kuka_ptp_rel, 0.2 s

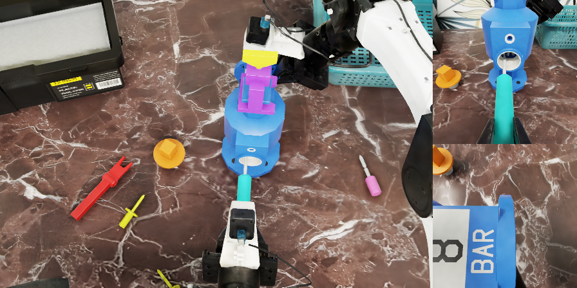R joints 14 135 122 -65 -32 -66, 468 -95 97, 3 56 -83, 99 -10 -3, 9. L joints -79 107 50 7 -66 -48, 223 -30 96, 94 -8 -33, -8 -100 1, 19. Camera 7 -2 857, 41 1 -91, 0 -100 -1

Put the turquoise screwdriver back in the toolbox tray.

R: GRIP(0.0)
L: PTP_REL {A1 0.04, A2 -0.03, A3 -0.20, A4 0.26, A5 -0.08, A6 0.09}
L: GRIP(0.0)
